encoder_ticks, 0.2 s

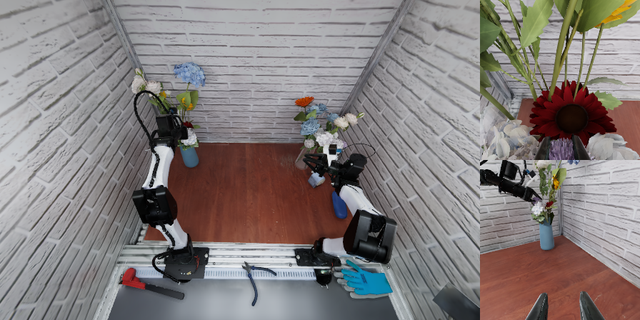R joints -17 79 49 33 -81 4, 353 -243 310, 46 89 0, 89 -46 -2, 22. L joints 9 100 100 -25 6 4, 529 370 326, 90 4 -44, 4 -100 -1, 16. Camera -131 64 894, 63 0 -78, 1 -100 1
1849,2944,2609,2421,1131,2089,22,2156,3191,3181,1760,2118,2090,16

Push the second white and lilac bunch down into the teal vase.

1849,2944,2609,2421,1131,2089,22,2156,3214,3282,1662,2119,2090,16
